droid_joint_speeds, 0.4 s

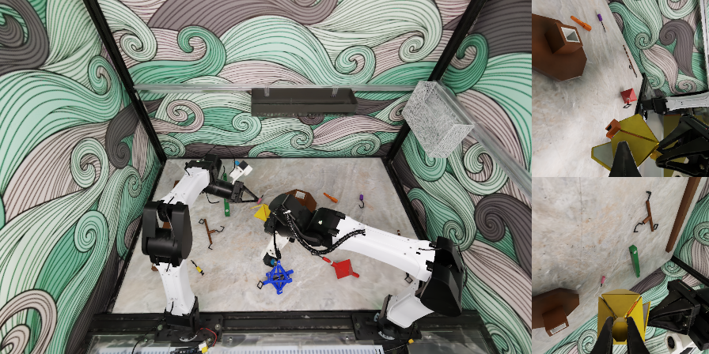R joints 58 92 78 -34 8 -110, 250 59 196, 47 48 -74, 9 81 58, 13. L joints -7 111 91 -66 67 23, 351 105 197, -8 -92 -39, -48 -31 82, 0. Camera -135 75 876, 65 -1 -76, -1 -100 1

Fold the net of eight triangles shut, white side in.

[0.00, 0.00, 0.01, 0.00, 0.00, 0.00, 1.00, 0.00, 0.00, 0.00, 0.00, 0.00, 0.00, 1.00]
